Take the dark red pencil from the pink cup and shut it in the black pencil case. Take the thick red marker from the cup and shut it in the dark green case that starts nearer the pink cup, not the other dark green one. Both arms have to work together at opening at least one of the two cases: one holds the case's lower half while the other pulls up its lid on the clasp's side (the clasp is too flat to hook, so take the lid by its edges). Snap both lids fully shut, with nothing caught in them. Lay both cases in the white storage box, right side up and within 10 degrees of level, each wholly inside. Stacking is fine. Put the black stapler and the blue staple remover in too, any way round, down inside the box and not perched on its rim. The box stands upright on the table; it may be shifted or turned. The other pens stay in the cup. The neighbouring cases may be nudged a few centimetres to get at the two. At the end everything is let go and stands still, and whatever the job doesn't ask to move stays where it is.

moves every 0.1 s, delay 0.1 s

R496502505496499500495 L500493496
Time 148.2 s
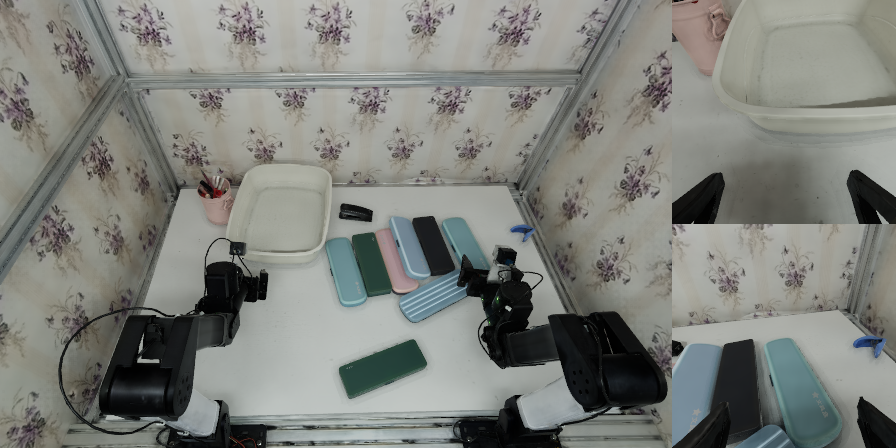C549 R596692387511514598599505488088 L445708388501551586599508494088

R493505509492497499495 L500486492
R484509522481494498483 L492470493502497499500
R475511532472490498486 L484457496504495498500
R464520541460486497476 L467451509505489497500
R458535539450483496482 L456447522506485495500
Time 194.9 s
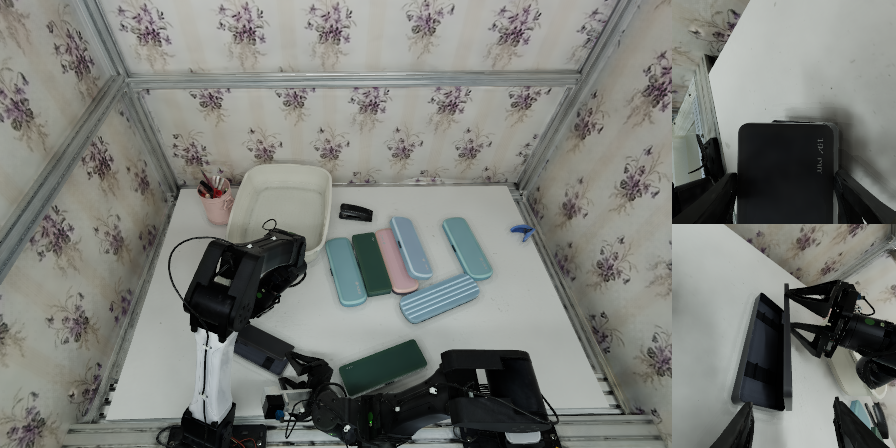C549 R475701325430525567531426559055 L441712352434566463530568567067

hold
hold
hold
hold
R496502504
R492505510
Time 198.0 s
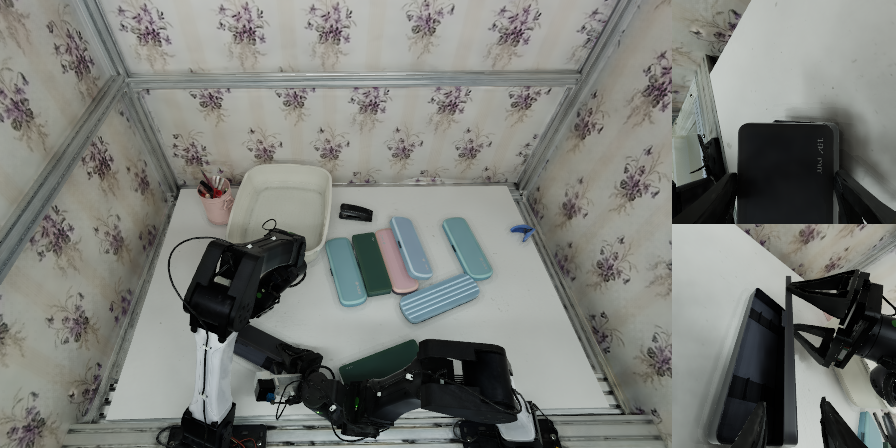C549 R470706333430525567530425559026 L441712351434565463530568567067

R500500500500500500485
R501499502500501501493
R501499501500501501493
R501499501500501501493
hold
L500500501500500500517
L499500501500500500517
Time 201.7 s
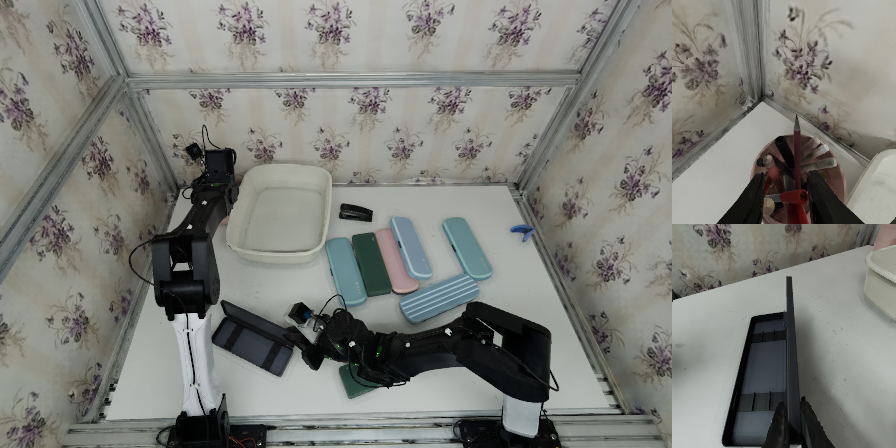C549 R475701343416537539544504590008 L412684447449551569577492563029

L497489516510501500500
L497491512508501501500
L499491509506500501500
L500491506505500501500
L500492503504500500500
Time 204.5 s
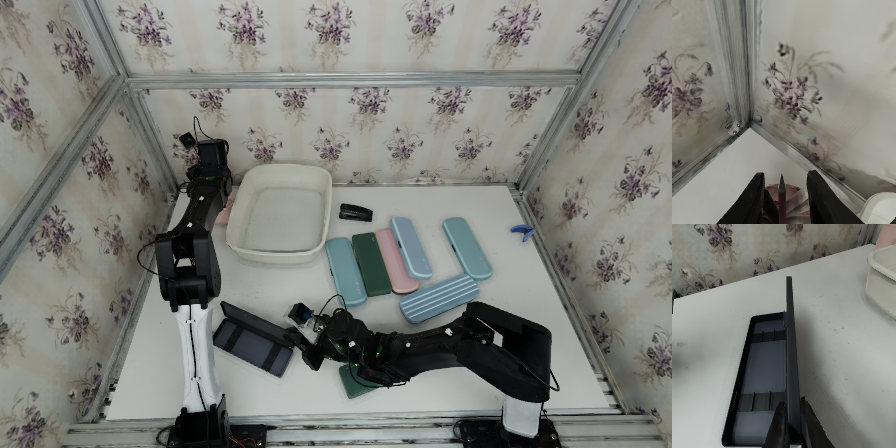C549 R475701343416538539544504590008 L407681457449544574577485562029

L499510505
L499512505
L499514505
L499514505
L499517505
L499520504
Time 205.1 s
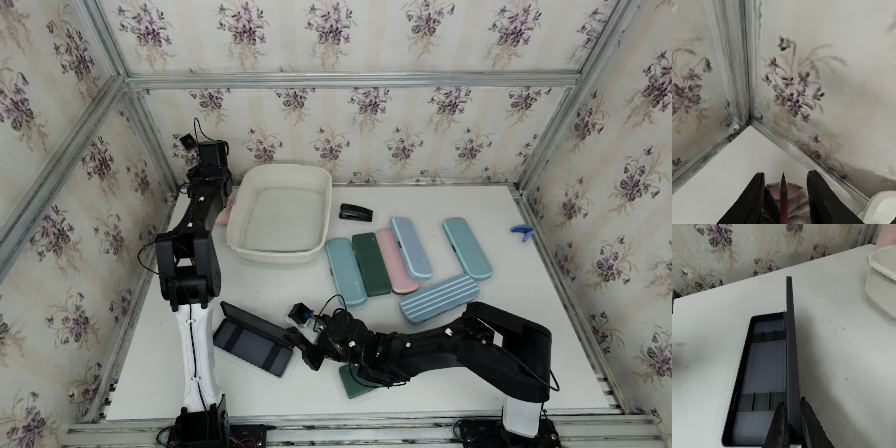C549 R475701343416538539544504590008 L407683458449544574577486562029

L499523504
L499521504
L499516504
L499512504
L499512504
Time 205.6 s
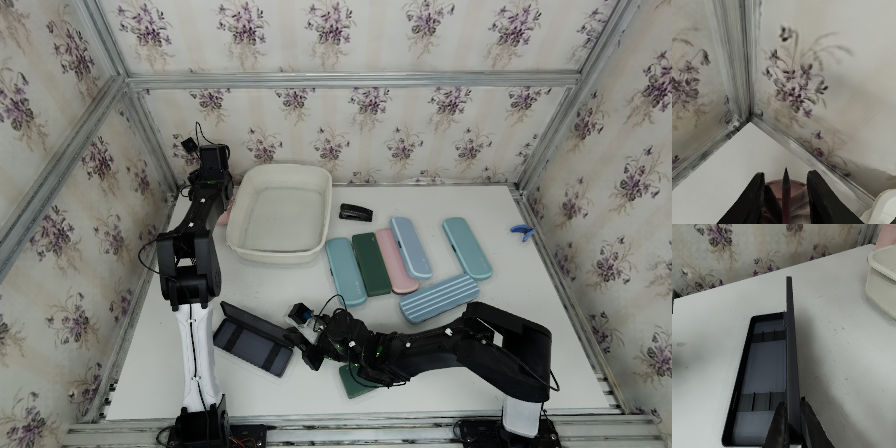C549 R475701343416538539544504590008 L407686457449545574577486562029

L499511504
L499511504
L499511503
L500508502500500500471
L500502501501500500471
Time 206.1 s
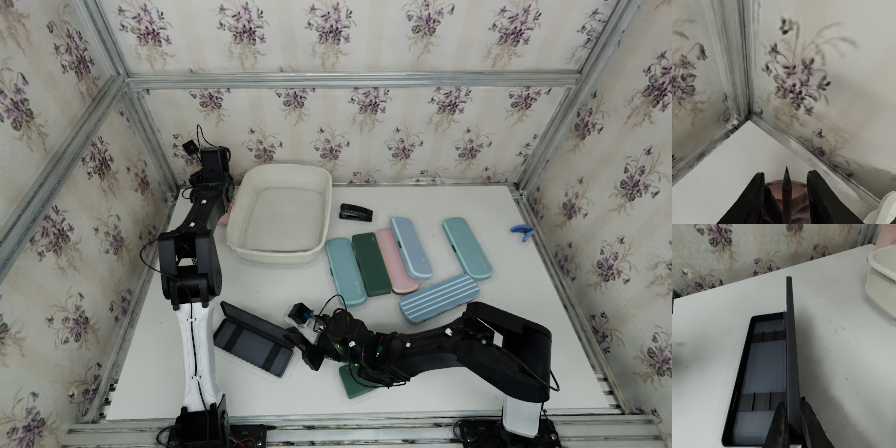C549 R475701343416538539544504590008 L407688458449545574577486562020

L500500501501500500490
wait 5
L499492499501500500496
L498485499502500501496
L497476498504500501496
L496468498505500501496
L494460497506500501496
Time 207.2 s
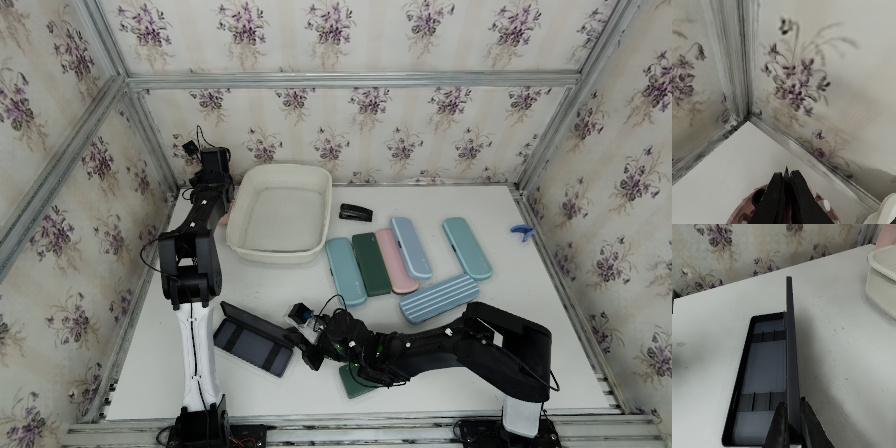C549 R475701343416538539544504590008 L407688459449544574577485562004

L493452497507500502496
L492444496509500502496
L492436495510500503496
L491429495511500503496
L491423495512501504496
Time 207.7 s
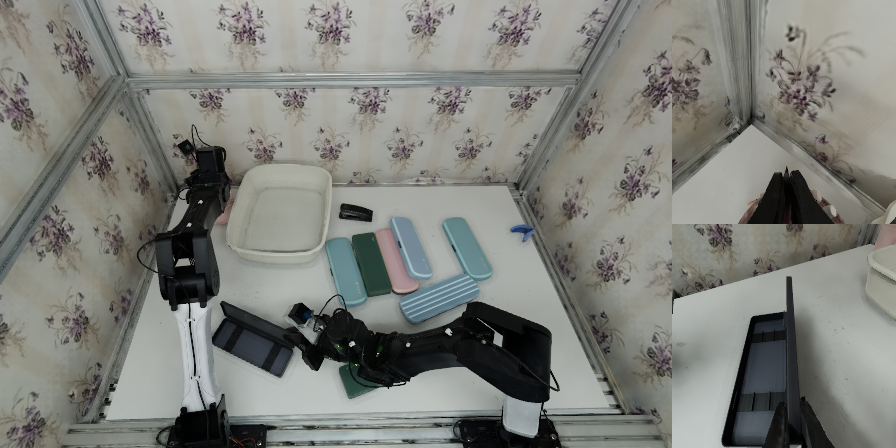C549 R475701343416538539544504590008 L404686458449543574577484562004

L492421494512501504496
L494423492512501504496
L496424492511501503496
L498425491511501503496
L499422490511501503496
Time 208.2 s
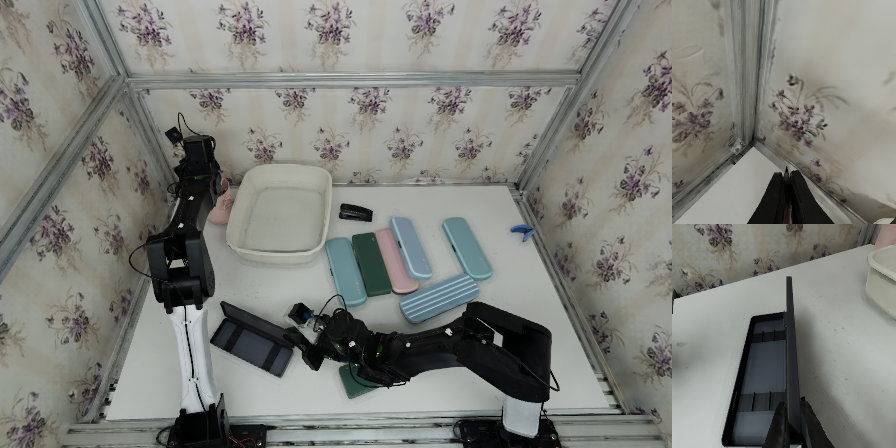C549 R475701343416538539544504590008 L400673458448536577577480561004

L500420487511501504496
L500421486511501504496
L500424485511501504496
L501437487509501503496
L502449488506501503496
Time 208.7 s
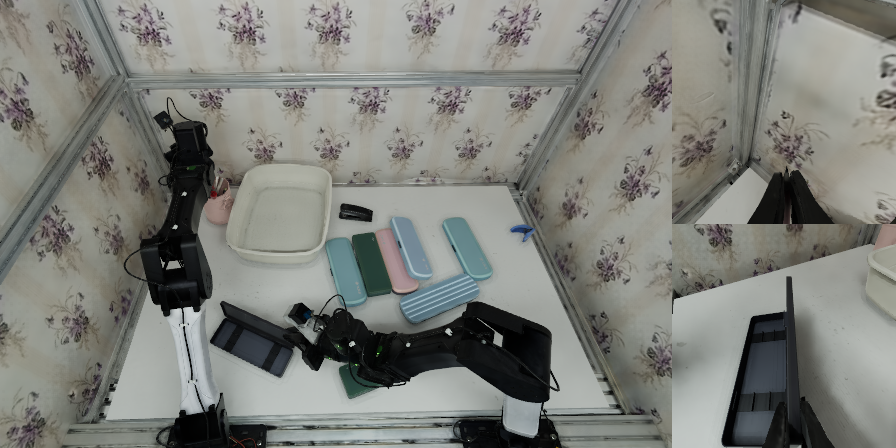C549 R475701343416538539544504590008 L399659457447528580577476559004

L503458489505501502496
L504462490504501502496
L503461490504501502496
L503461490505501502496
L503462491505501502496
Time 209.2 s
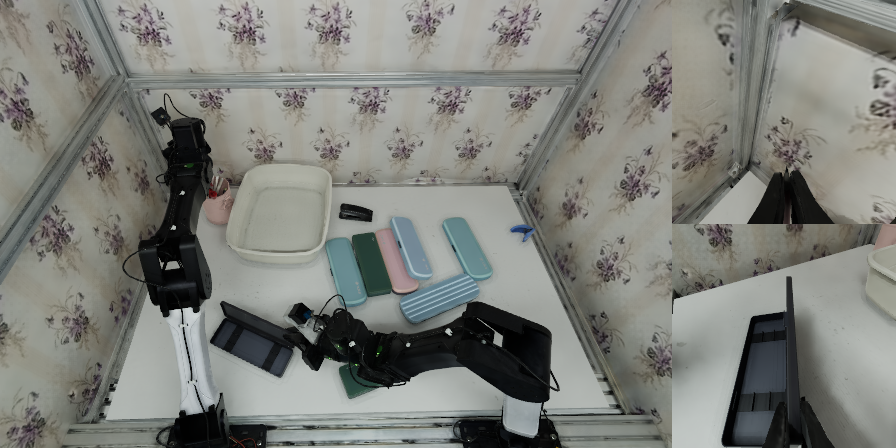C549 R475701343416538539544504590008 L399656457447528580577476559004

L502470493504501502496
L501485497
L500503500
L500514503
L500515503
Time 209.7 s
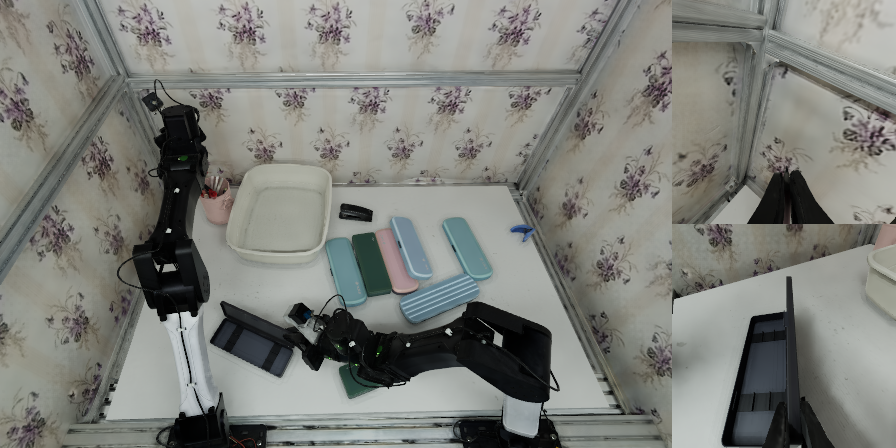C549 R475701343416538539544504590008 L399643454448521582578474556004

L499515503
L499514503
L500513503
L499512503
L499510503
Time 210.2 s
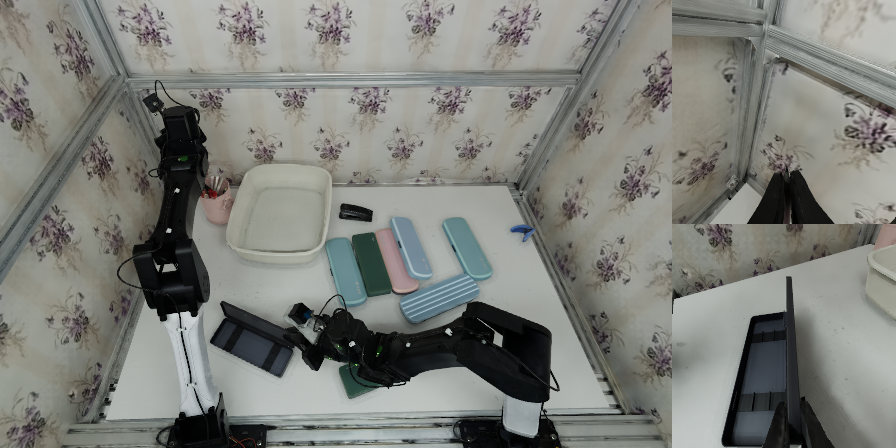C549 R475701343416538539544504590008 L399644454448522582579475557004

L499510503
L499509503
L500508502
L500505502
hold
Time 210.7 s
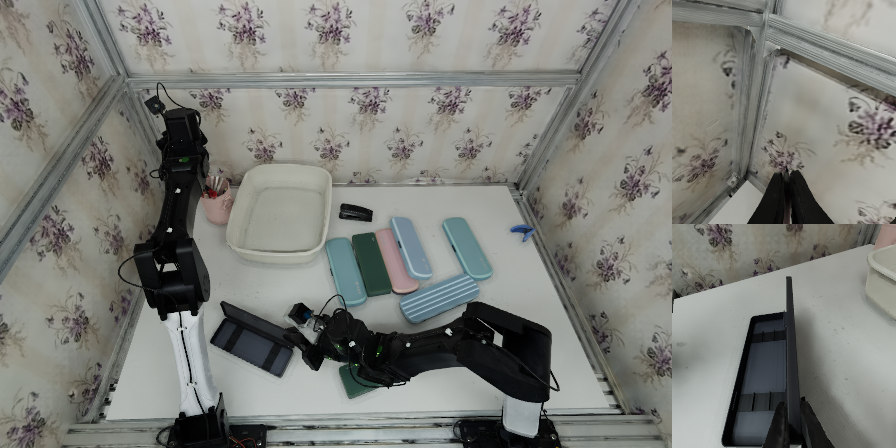C549 R475701343416538539544504590008 L399647455448524582578476557004

L500498500
L500497500
L500496500
L500492493500499499496
L500487487500499498496
L500474468497498494496
L500460449495498491496
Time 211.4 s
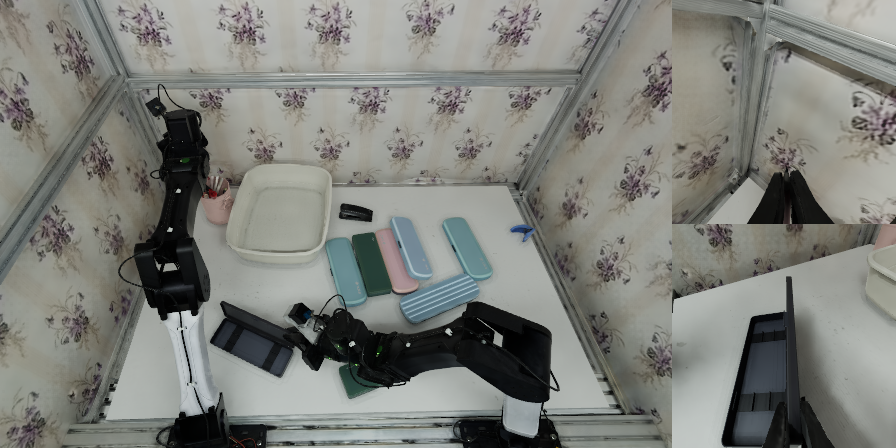C549 R475701343416538539544504590008 L399649454448526581578477558004

L500449428494497487496
L501445415495496485496
L503471408492496483496
L506503408487496482496
L507530411483497480496
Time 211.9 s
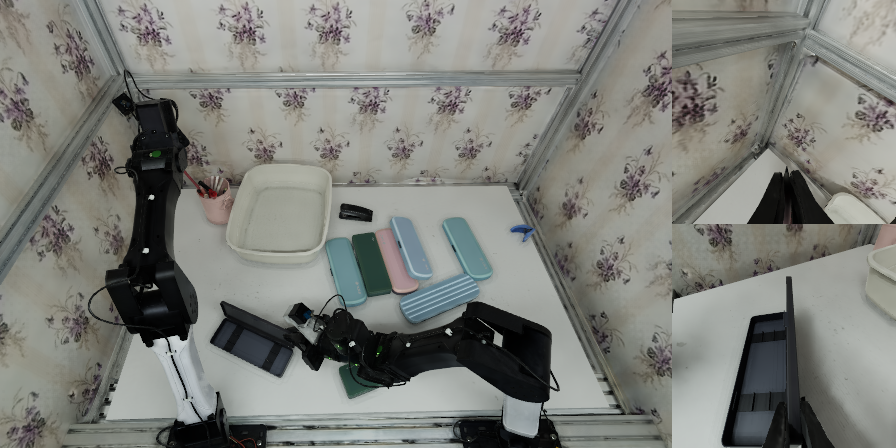C549 R475701343416538539544504590008 L398636429449541576572472563004

L508538414482497479496
L508535413483496479496
L509529411485496480496
L511526410486496481496
L512527410486497481496
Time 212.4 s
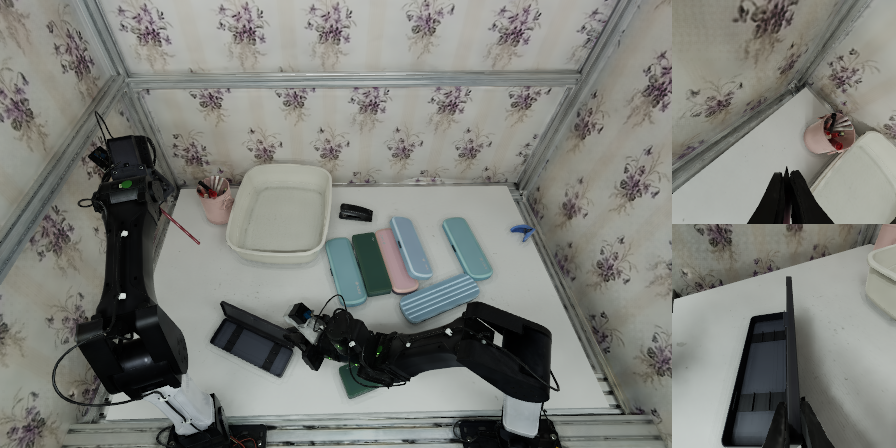C549 R475701343416538539544504590008 L398652396459569560562473574004

L514529412485497481496
L516532415485498481496
L525535424485498482496
L533537433486499484496
L545538448489500488496
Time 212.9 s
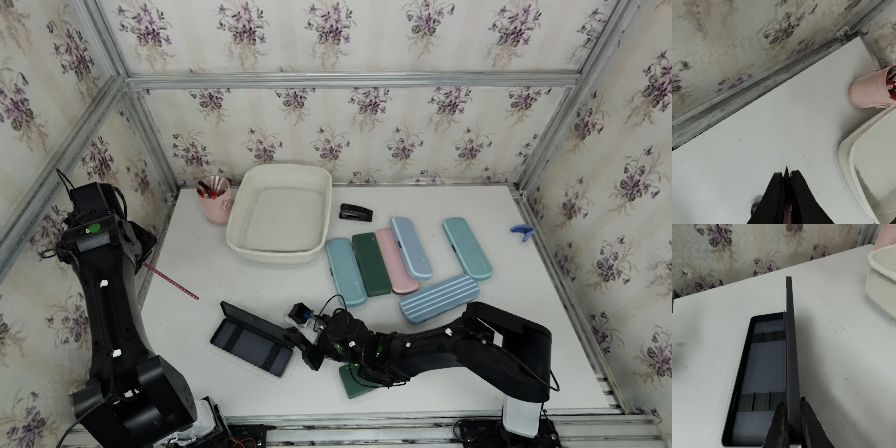C549 R475701343416538539544504590008 L400664365472586543550475583004

L551539458491500491496
L557539469493498494496
L558539476494496496496
L550539481495493497496
L541538485496491497496
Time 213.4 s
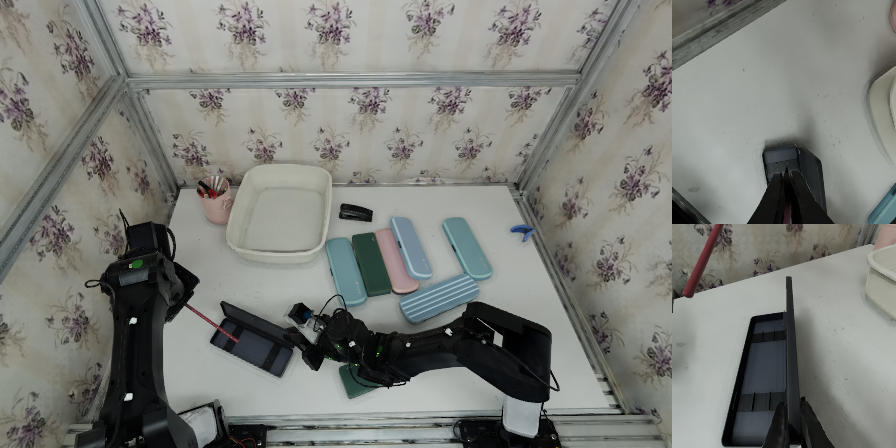C549 R475701343416538539544504590008 L422682351485594531553481583004

L528537492498490497496
L520536497499490496496
L514536501500491495496
L514537505500493494496
L514534506500495494496
